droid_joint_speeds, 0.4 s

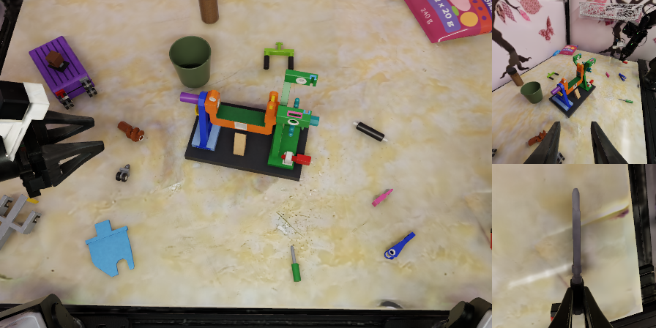R joints -33 70 39 -46 1 -18, 187 -427 56, 18 -14 -97, -27 -96 9, 14. L joints 21 65 51 -55 72 67, 250 230 234, 45 -84 -29, -88 -47 0, 37. Camera -2 12 712, 41 1 -91, 1 -100 -1

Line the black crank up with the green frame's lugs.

[0.01, 0.00, 0.00, 0.02, -0.01, -0.01, 1.00, -0.02, 0.01, 0.01, 0.03, -0.03, -0.03, 0.60]
